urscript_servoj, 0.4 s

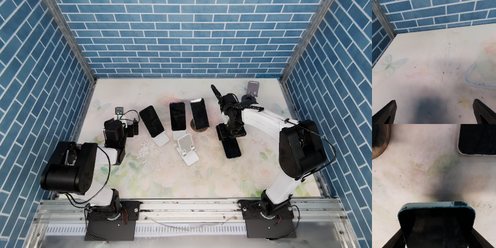R joints 24 100 69 -52 3 12, 309 -180 63, 12 1 -99, 19 -98 1, 71. L joints -4 88 20 47 -11 4, 384 311 88, 92 12 -37, 8 -99 -14, 93. Camera -132 21 854, 54 -1 -84, -1 -100 0
servoj([0.4174, 1.7388, 1.1989, -0.9117, 0.0483, 0.2082]) # right
rq_move(61) # right
servoj([-0.0683, 1.5443, 0.3566, 0.8156, -0.1988, 0.0666]) # left
rq_move(0) # left

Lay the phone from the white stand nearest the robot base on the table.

servoj([0.4039, 1.7885, 1.1118, -0.8656, 0.0159, 0.1832]) # right
rq_move(128) # right
